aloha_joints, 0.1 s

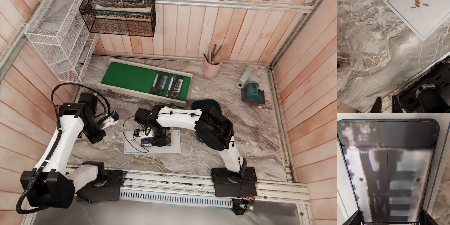R joints 62 120 86 -57 1 -27, 183 32 25, -2 -2 -100, 100 -3 -2, 71. L joints -4 64 53 -79 0 46, 155 295 136, -1 0 -100, -77 -64 0, 14. Camera -151 0 942, 46 -2 -89, -3 -100 0
[-0.076, 1.112, 0.929, -1.382, -0.002, 0.811, 0.14, 1.078, 2.097, 1.505, -1.001, 0.011, -0.469, 0.76]

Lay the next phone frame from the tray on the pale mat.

[-0.076, 1.112, 0.929, -1.382, -0.002, 0.811, 0.14, 1.087, 2.092, 1.510, -0.998, 0.013, -0.479, 0.62]
